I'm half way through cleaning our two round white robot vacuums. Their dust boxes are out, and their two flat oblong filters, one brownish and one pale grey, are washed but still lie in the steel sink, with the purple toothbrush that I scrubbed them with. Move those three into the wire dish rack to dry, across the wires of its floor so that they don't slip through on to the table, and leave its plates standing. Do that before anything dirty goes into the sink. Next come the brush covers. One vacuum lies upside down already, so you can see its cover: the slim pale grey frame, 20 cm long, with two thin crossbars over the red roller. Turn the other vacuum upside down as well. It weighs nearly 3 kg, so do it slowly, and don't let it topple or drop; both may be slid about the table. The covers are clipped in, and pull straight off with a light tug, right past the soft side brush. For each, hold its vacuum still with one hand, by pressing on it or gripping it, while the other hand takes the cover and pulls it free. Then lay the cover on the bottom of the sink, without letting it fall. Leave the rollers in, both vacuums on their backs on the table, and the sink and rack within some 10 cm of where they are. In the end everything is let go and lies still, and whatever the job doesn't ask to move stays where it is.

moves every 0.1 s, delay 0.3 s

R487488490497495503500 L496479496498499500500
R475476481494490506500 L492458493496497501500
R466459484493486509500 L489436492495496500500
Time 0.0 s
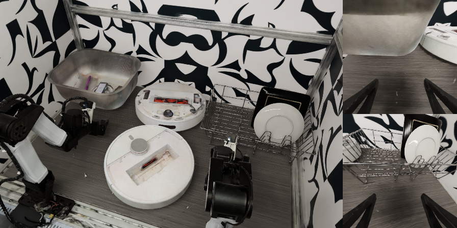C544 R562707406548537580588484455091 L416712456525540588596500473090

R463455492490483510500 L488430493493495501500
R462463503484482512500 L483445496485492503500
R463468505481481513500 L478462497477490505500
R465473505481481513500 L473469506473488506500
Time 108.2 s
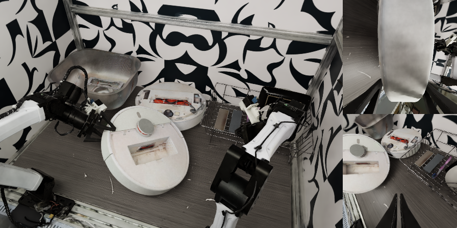C544 R555670399452565559585520548004 L445676401580559493558419489073

L484487502510500523490
L484487503512500522490
L485486505515502521490
L486485507518504521490
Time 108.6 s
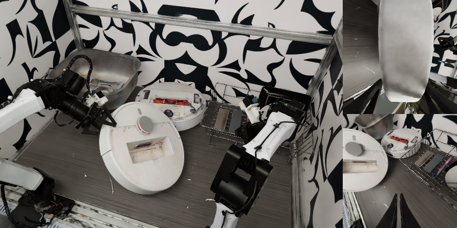C544 R555670399452565559585520548004 L445669401572569494568428484073

L487484510521505520490
L488483512523506520490
L489482515524507520490
L492481517525507519490
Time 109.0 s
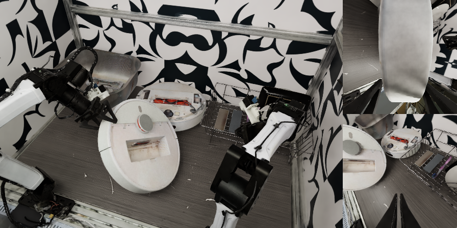C544 R555670399452565559585520548004 L447663400564577496574437478073

L495481520527508518490
L499482519528508517490
L500482519529509516490
L502483519530509515490
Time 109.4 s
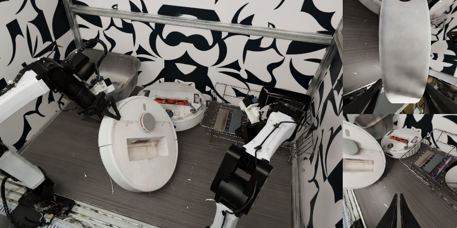C544 R555670399452565559585520548004 L451658401557582498577446467073

L503483519531509513490
L505483519532509512490
L506483518532509511490
L508483517533510510490
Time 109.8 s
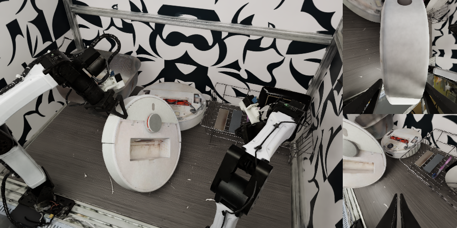C544 R555670399452565559585520548004 L457654400552585502576455454073

L511483517533510509490
L513483517533510508490
L515483516532510507490
L515484514532510506490
